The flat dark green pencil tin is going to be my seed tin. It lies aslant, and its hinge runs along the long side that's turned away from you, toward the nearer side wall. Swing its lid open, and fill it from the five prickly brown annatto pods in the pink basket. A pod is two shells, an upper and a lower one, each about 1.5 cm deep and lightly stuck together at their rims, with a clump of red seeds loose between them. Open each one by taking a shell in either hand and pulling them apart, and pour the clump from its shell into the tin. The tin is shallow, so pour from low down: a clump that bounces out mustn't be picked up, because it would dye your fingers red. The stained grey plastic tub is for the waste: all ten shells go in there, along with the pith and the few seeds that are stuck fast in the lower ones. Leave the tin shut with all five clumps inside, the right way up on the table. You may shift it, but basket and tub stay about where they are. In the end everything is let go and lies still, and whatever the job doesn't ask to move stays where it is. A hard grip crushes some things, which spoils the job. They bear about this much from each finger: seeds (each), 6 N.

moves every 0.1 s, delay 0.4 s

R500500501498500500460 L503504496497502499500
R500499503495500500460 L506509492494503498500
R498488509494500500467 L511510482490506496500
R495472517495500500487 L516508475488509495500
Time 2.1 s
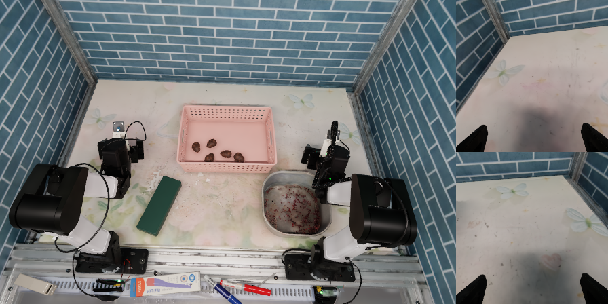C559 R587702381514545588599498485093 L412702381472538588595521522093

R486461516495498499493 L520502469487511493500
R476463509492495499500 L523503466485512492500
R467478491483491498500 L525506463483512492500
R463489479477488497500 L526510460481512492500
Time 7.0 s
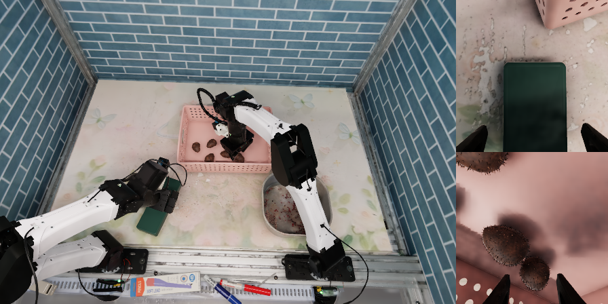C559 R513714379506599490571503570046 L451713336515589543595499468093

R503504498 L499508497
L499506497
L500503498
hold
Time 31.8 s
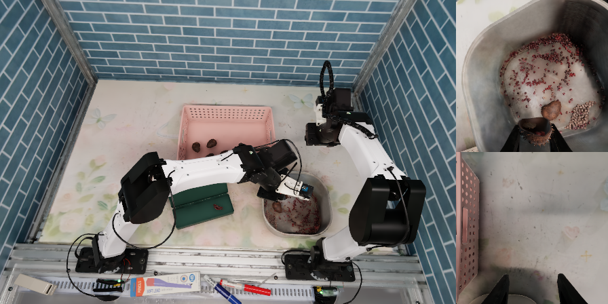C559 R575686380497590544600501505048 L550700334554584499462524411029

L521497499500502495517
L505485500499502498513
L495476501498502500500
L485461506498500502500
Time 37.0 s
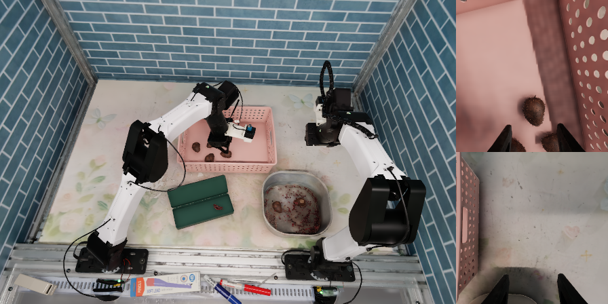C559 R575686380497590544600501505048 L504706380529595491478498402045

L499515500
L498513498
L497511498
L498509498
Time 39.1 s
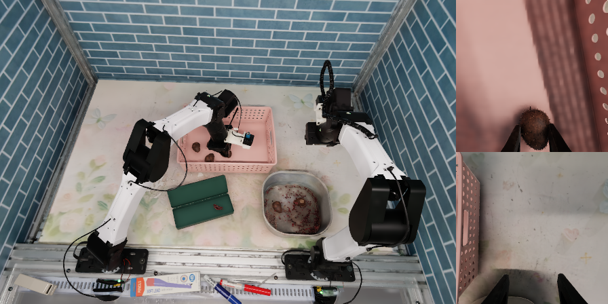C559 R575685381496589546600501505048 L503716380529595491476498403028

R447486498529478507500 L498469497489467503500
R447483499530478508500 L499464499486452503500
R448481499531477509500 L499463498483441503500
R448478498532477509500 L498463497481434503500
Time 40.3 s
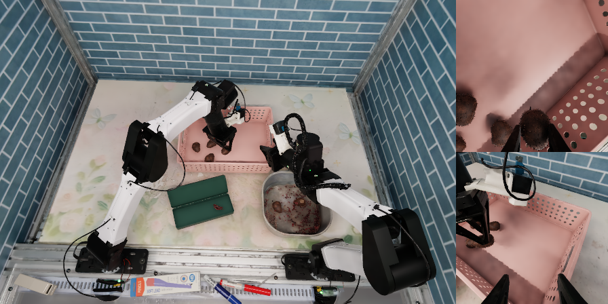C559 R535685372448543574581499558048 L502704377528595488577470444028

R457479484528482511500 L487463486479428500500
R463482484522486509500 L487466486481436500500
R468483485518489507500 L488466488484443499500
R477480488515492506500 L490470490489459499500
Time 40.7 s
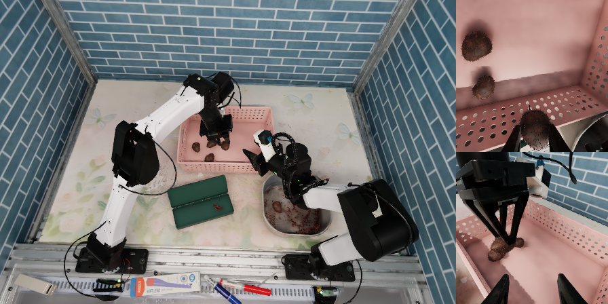C559 R520687371431524568568491573048 L501693374532594493594469510028

R484480492512495505500 L492475492493471499500
R491481495509497504500 L493480494496482499500
R494484495508498503500 L494484494498489500500
R496487496507498503500 L495484495500494500500
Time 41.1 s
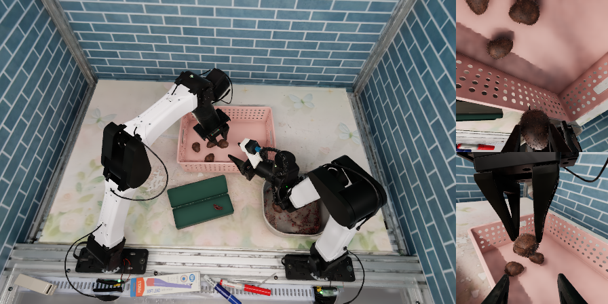C559 R509689367421512560558485580048 L499687371533594495572478566028

R497488496506498503500 L495484495501496500500
R497489496506498502500 L495484496502497499500
R497489496505498502500 L496484496502497499500
R497491496504499502500 L496485497
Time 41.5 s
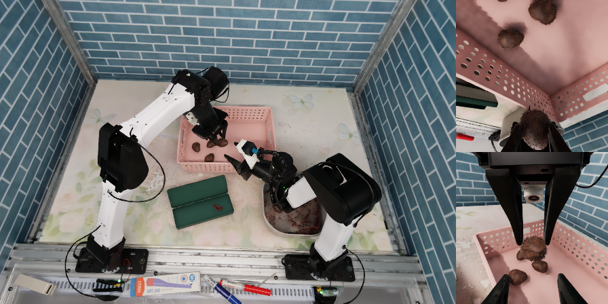C559 R506687367419508558556482581048 L498685370534594495560482578028

R498493497503499501500 L497490498
R499496498 L498497499
hold
L499503501
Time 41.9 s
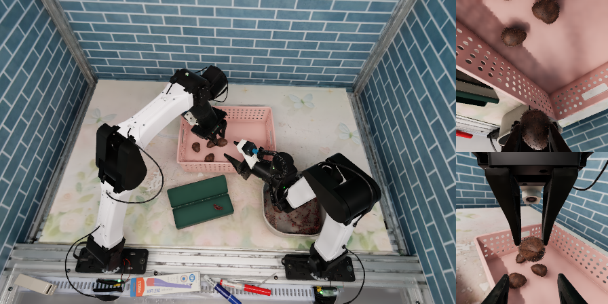C559 R506685367419506558556481580048 L498682370535594496558482580028

L499503501
L499503501
L499502501
L499502501
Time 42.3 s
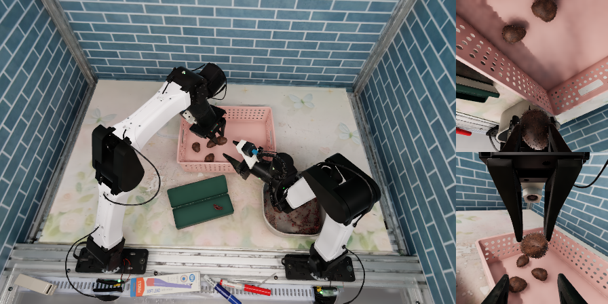C559 R505684366418504558556479580048 L497680369535594498556481580028

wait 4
R501502499
R501502499
R501502499
R498503501
R496503503497501499500
R489500507498501499500
R483495511
R482491515501501501500
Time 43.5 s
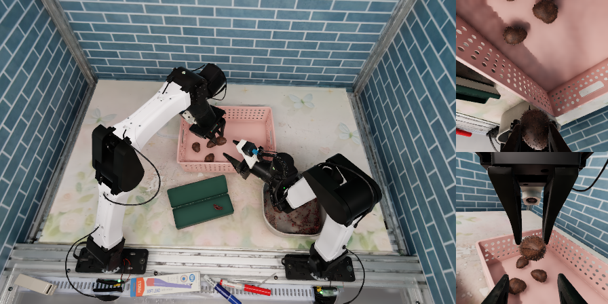C559 R505683366418503558556479580048 L497681369535594498556481580028

R485494515
R491501512
R494506509
R496507508
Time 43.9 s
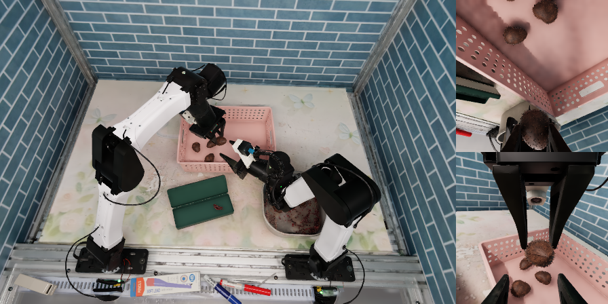C559 R502683366417504556554479581048 L497681369535594498556481580028

R497506507
R497505507
R497505507
R497505507
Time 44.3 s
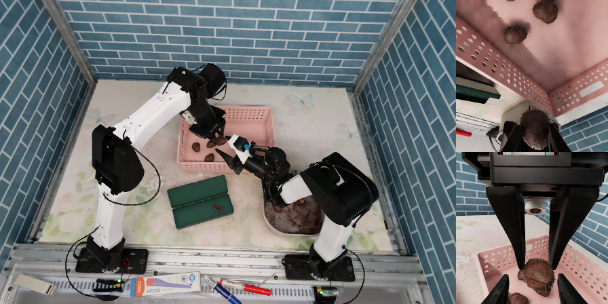C559 R499681368417502556554478581048 L497681369535594498556481580028

R498504506
R499502503
hold
hold
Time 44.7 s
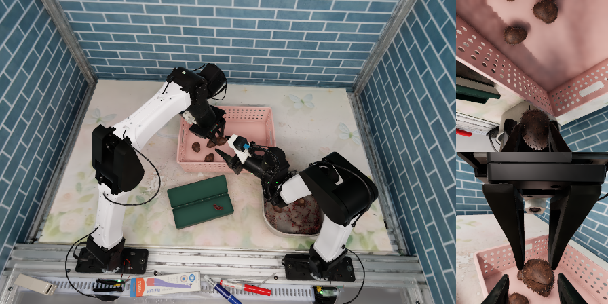C559 R499681369418503557555479581048 L497681369535594498556481580028

hold
R500500500500499500474
R500500500500499500474
R500500500500499500486
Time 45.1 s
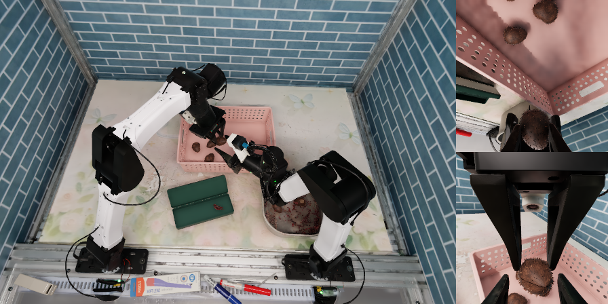C559 R499682370418504558556479580048 L497681369535594498556481580028

R500500499500499500493
R500500499500499500493
R500500499500499500493
hold
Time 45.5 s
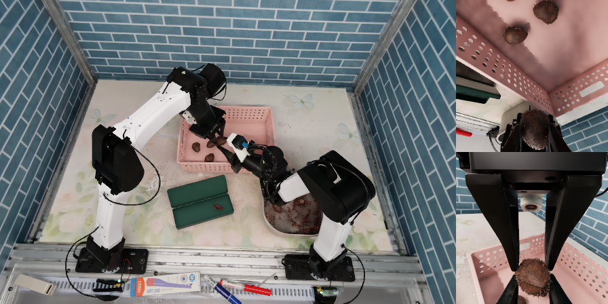C559 R499682370419504558556479580030 L497681369535594498556481580028

hold
R499500498 L499499499
L498498498499501501500
L494493498
R500499500 L489487499
R498503494499500499490 L487480502
R496508488498500497490 L485475505
R492522472493495491504 L486478507502501500500
R488534456489490484500 L488481510503500499500
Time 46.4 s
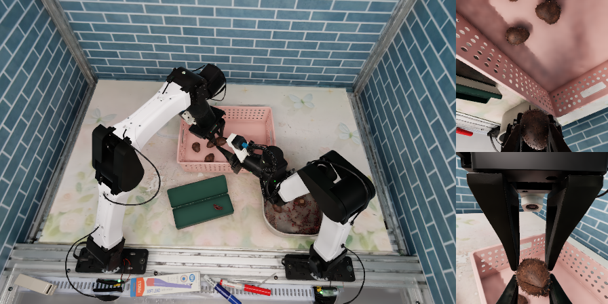C559 R498682370418504557555479581030 L496681369534594497556482581028

R485530442489482480500 L493492502
R485522436490477479490 L497496497
R486520434489472479490 L499499496
R486523432488470478504 L500499497
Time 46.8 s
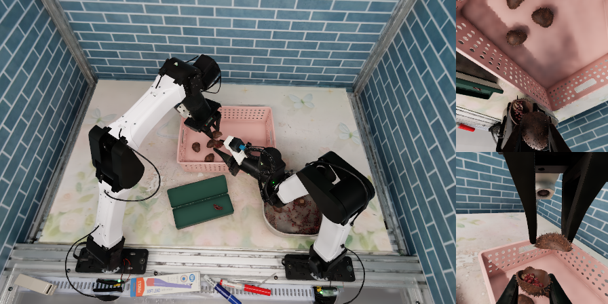C559 R496684366416507553551479584029 L493674371536593498556480580028

R484525434488467480500 L500499497
R484523437490465482500 L500499497
R489534447489466483490 L500500498
R494546456489469483490
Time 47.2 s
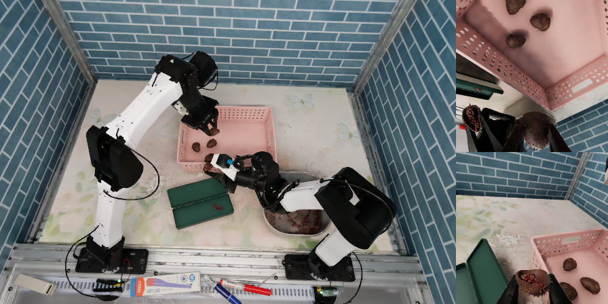C559 R489687347408525530525481595029 L492673372536593499556480580028

R502562469489477477504
R508566476492483473500
R510552483498489470500
R511541488502493468490
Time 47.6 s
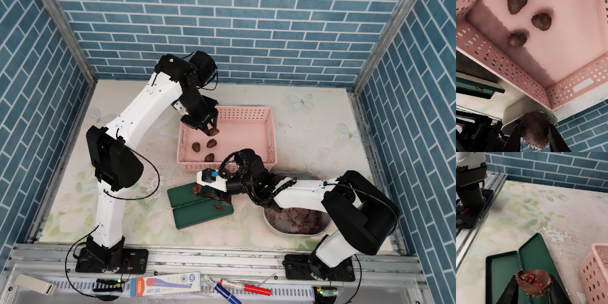C559 R481692332409540496491489599029 L492673371535594498557480580028

R514530491505496467490
R517526494506498467504
R521522495506500466500
R522519496507500466500
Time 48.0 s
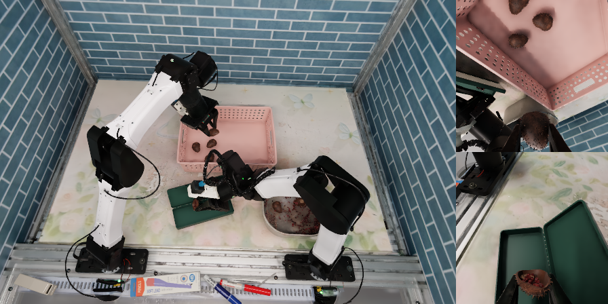C559 R479708327423559478474501596029 L492673371535594498557481580028

R519515496507499470490
R517512496506499473490
R516511496505499479504
R515510496503499483500
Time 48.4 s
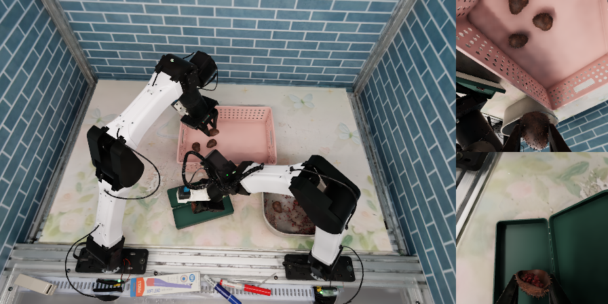C559 R478711327440578481471501596029 L492673371535594498557481580028

R516509497502499487500
R514509497501499490490
R513508497500499492490
R512507497500499493504
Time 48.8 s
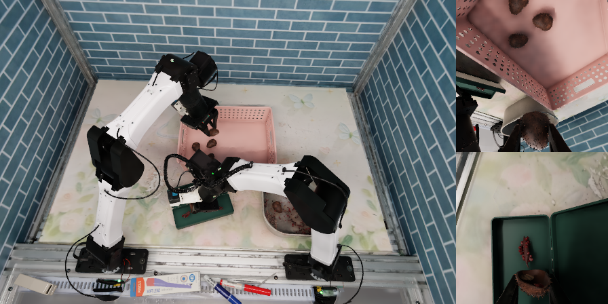C559 R477711326455588486470500596029 L492673371535594498557481580028

R511507496500499494500
R510506497500499494500
R508505497500499495490
R506504497500499497490
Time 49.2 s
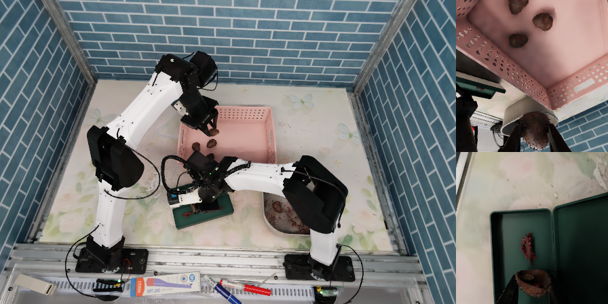C559 R478712326459590487471501596029 L492673371535594498557481580028

R503502499500499498504
hold
hold
R500499500500500501490
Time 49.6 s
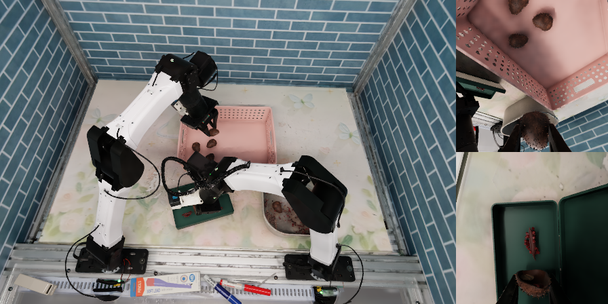C559 R480713326463592487470502595029 L492673371535594498557481580028

hold
R499499500500500501504
R502495499499500500500
R506490498499500499500
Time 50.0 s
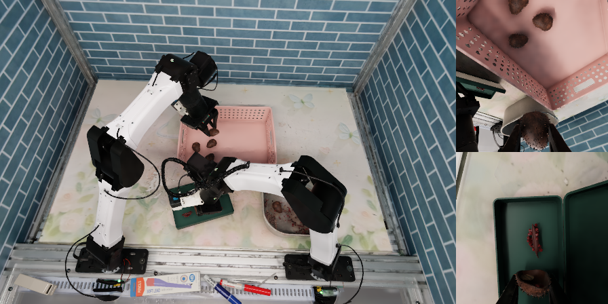C559 R481714325465593486470503595029 L492673371535594498557481580028

R516479500498505498490
R524467504499509498490
R537454509500520498504
R549449514500531497500
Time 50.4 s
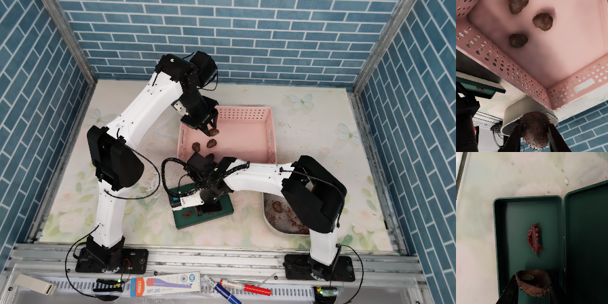C559 R481714325465593486469503595029 L492673371535594498557481580028

R561455514499540495500
R567465511497546493490
R571476510496549492490
R572482511496550493504
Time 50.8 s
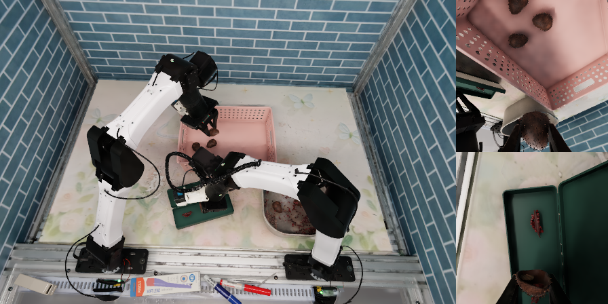C559 R487704326465593489478503597029 L492673371535594498557481580028

R575491511496551494500
R577497511497551495500
R577500512497552497500
R575501514499552498490
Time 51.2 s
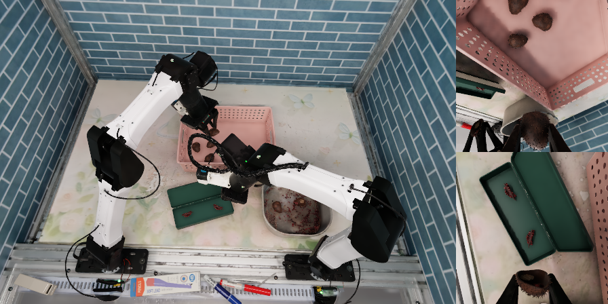C559 R505690331465594505519502598029 L492673371535594498557481580028

R566508516501549500504
R557516516502545501500
R546534515503534502500
R536544516505525502500
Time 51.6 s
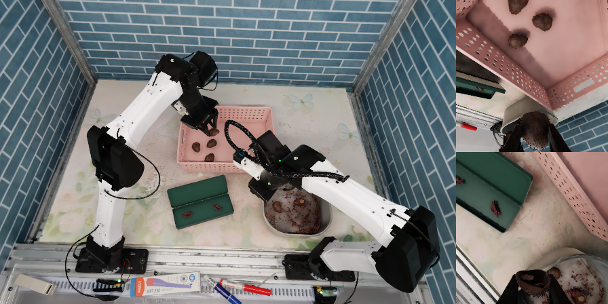C559 R528687336474595519564502577029 L492673371535594498557481580028

R529551513505516502500
R525550512504510501500
R519538511504506501519 L502499501502501500500
R514529508503503501519 L503499503503503499500
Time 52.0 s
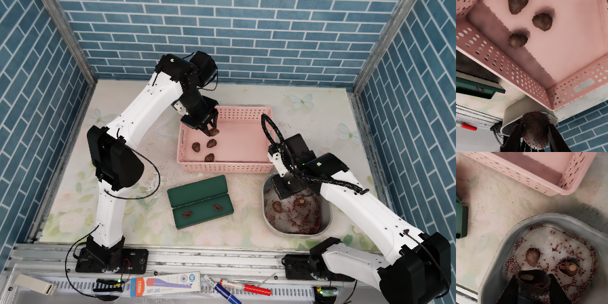C559 R546693338485595527590502544029 L492673371535594498557481580028

R507512505502501501513 L513500501510512498500
R505501501500499501500 L522501499516520497500
R505482502499500500500 L539504488524534497500
R506466503 L550498480531544495500
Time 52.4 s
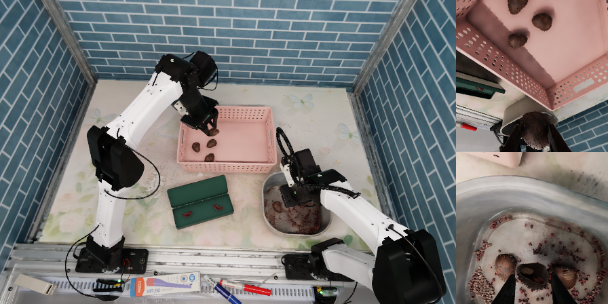C559 R556710338490596526595501532041 L492673372535594498557480580028

R507446520503504502500 L558492476538551492500
R509438531507506503500 L561489476542554491500
R516448544508509503500 L562491478544554490500
R521462552508511503500 L564492479546554490500
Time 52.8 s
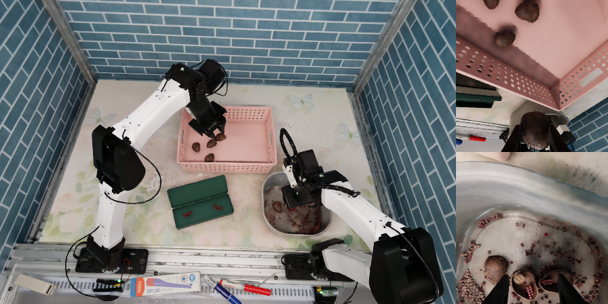C559 R558709339491596525595501532048 L499679369536593499572473564028

R528480559506513502500 L565492480547553489500
R530487564507513502500 L565490480548553488500
R527489564508512502500 L566486480549552486500
R524488561509510501500 L567485480550551485500
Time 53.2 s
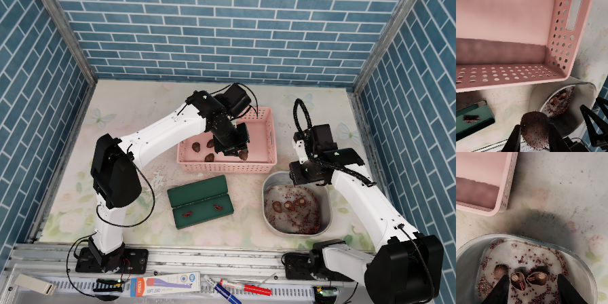C559 R561690351491593535597501524048 L517682356545589505589455505028

R517488546509507501500 L567489480550548484500
R512489534508505501500 L566497481550546483500
R508491519506504501500 L559517484544539485500
R505492513505503501500 L553532486539532487500
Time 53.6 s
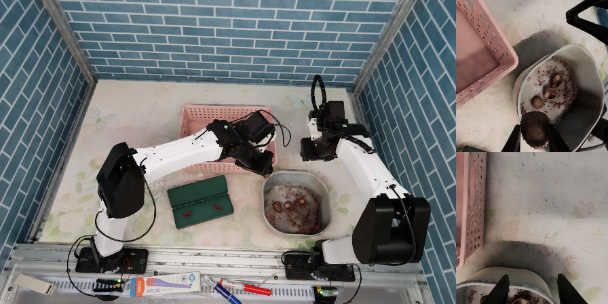C559 R571688369496593537599501510048 L536687345557582508570457442028

R504492510505502501500 L546542487528521490500
R503493509505502501500 L542544487520514491500
R503493509505502501500 L537535489513507492500
R502493508504502501500 L531527492509504493500
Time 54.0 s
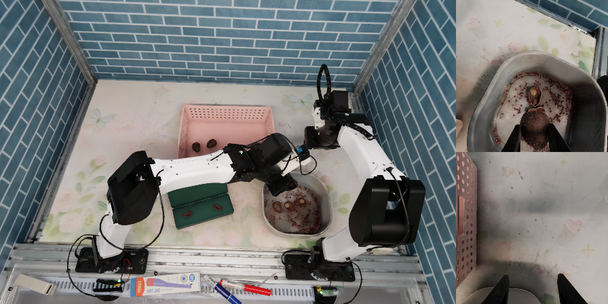C559 R574687377497592540600500506048 L553692337570571507529481406028

R501494506503502501500 L522511497507501494514
R501496504 L517497502506500493512
L507480507505500494508
L500469510505500494500
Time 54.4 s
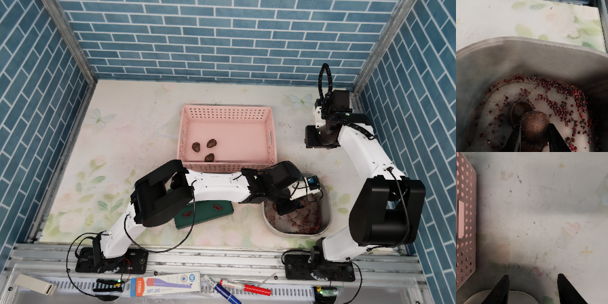C559 R575687378497591542600500506048 L563711330572569505512494401028

L485456515503498498500
L472442518501497502500
L460429525500493506500
L454425528498489509500
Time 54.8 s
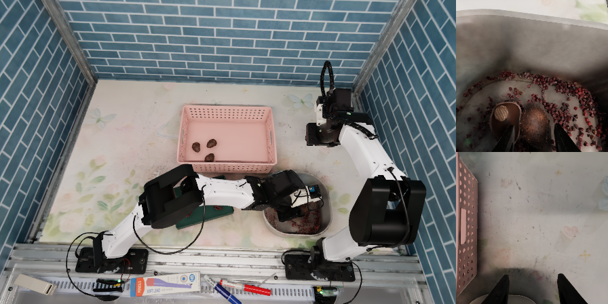C559 R575685380497590544600501504048 L565717328571570504511495401040

L449437528497487512500
L443452528495485516500
L430473530492483521500
L422484534490481524500
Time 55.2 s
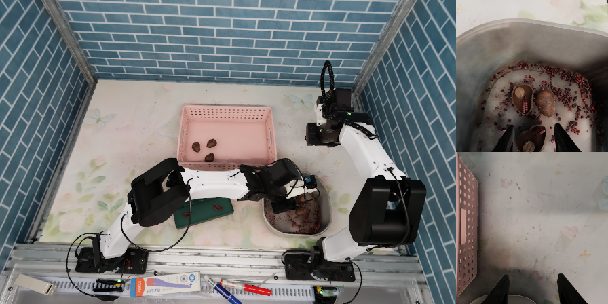C559 R575685380497590544600501504048 L557707333566575506515495401040

L417488535489480524500
L416487533489481524500
L416489531487481524500
L417493528486482525500
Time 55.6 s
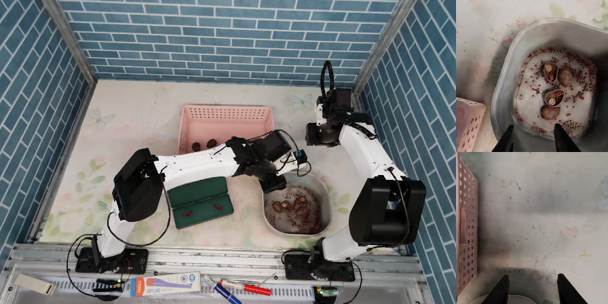C559 R575685380497590544600501504048 L542694343552585509529493405040

L419502528484482525500
L420510526482482525500
L430522524482483523500
L441529524484484520500
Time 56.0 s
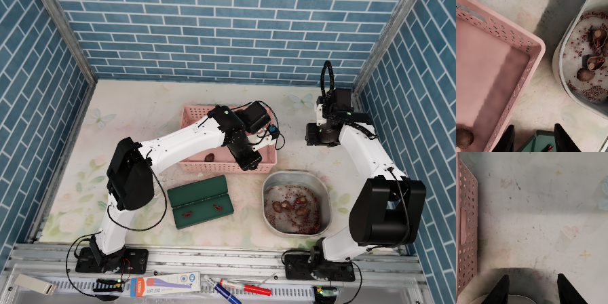C559 R575685380497590544600501504048 L519689356532595508549491413040

L455539516486487517500
L466545509488490514500
L475536500491493511500
L481525497494496508500
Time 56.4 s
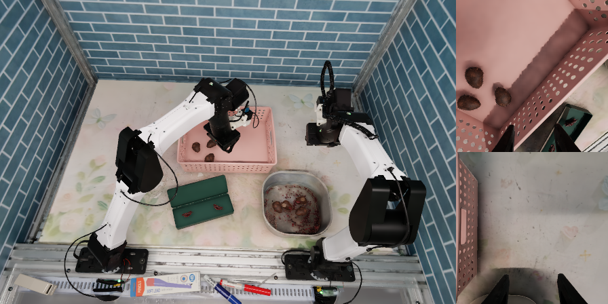C559 R575685380497590544600501504048 L499692370512599498566490426040

L485514496496497506500
L489508498498498504500
L490506499498498504500
L490506498498498504500
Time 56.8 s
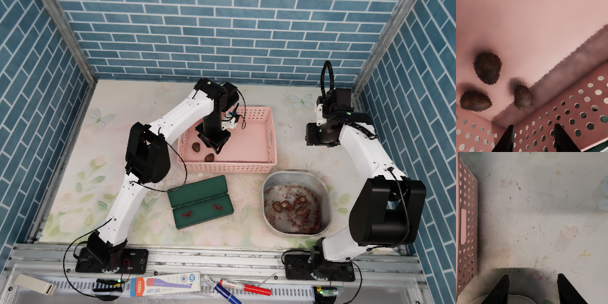C559 R575685380497590544600501504048 L491704374501599488574491433040

L490506498498498504500
L490505498498498504500
L491505498498498503500
L494504498499499502500
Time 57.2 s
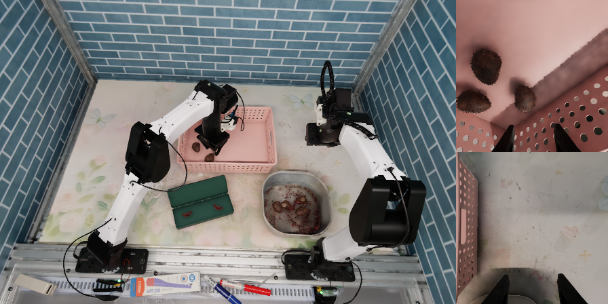C559 R575685380497590544600501504048 L490705374500599487575491434040

L497502498
hold
L501497501
L502497501
L501497500
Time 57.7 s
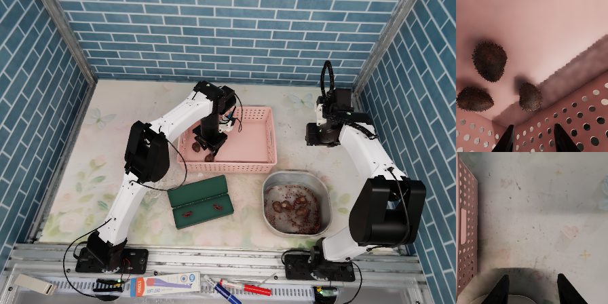C559 R575686380497590544600501504048 L487707373498599485576492435040

L501497500
L501497500
L501496500
L501496500
